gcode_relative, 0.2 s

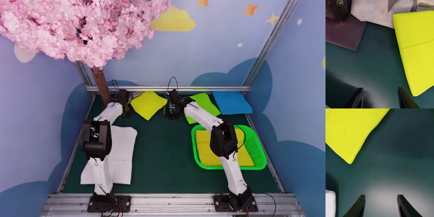R 456 12 100, 34 31 -89, 2 -95 -32, 51. L 490 273 79, 44 3 -90, 50 -83 22, 52. Camera -120 54 879, 64 -1 -77, 0 -100 1

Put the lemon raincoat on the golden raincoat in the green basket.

T1 G91 G1 X24.9 Y-26.1 Z-1.3 A-0.5 B0.5 C0.9 S51.5
T2 G91 G1 X34.1 Y-25.8 Z-4.3 A-0.8 B-0.2 C5.6 S52.2
